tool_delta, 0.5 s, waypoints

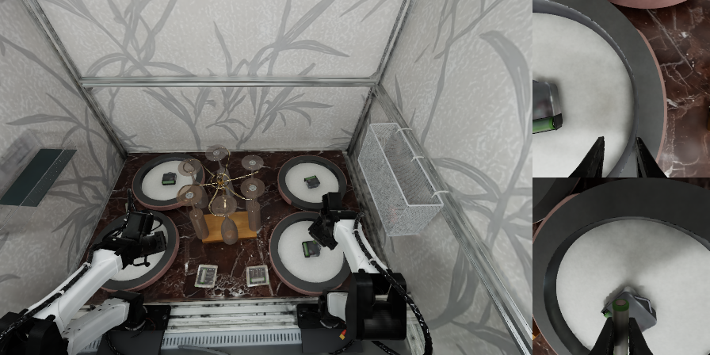R 202 821 382, -7 97 25, 74 22 -63, 13. L -376 831 363, -4 88 47, 96 -9 26, 29. Camera 904, 1 78 63, 100 -1 0

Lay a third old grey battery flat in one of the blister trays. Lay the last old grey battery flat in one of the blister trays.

R447468493512505410487 L569471519501505508501
